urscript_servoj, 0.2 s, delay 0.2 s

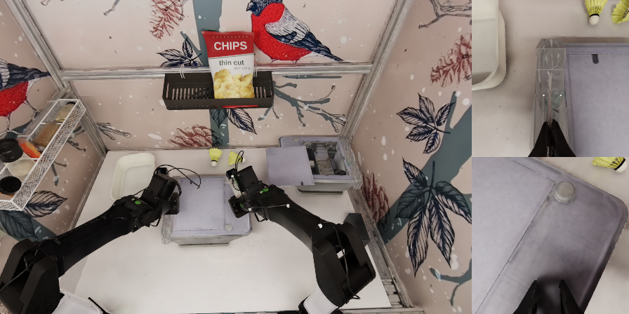R joints 31 90 64 -30 0 0, 351 -102 131, 48 28 -83, 50 -87 0, 20. L joints -33 87 61 -27 -20 -26, 362 140 144, 66 -1 -75, 0 -100 1, 2. Camera -125 -85 900, 67 -1 -74, -3 -100 -1
servoj([0.5487, 1.5670, 1.1252, -0.5257, 0.0086, -0.0014]) # right
rq_move(198) # right
servoj([-0.5681, 1.5207, 1.0642, -0.4722, -0.3434, -0.4553]) # left
rq_move(248) # left

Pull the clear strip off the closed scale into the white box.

servoj([0.5502, 1.6069, 1.1107, -0.5729, 0.0078, 0.0015]) # right
rq_move(199) # right
servoj([-0.5321, 1.4871, 1.2505, -0.7039, -0.3174, -0.4227]) # left
rq_move(255) # left
